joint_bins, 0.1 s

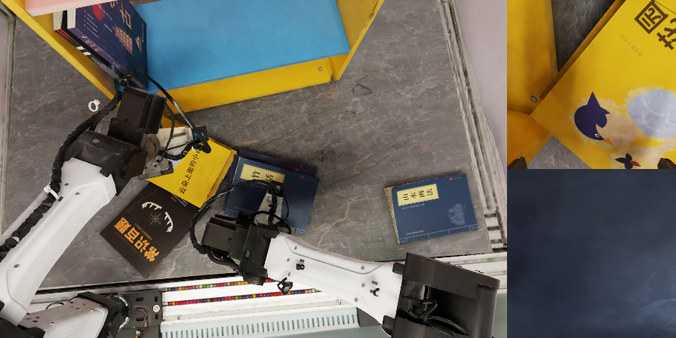R joints 69 106 61 -46 11 89, 139 -28 14, 18 -7 -98, -36 -93 1, 76. L joints -25 94 64 -40 -13 61, 346 184 97, 39 6 -92, -91 -10 -40, 85. Camera 142 -7 756, 18 -1 -98, -9 -100 0

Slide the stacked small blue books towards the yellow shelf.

124 128 128 129 128 124 210 128 128 128 128 128 128 236
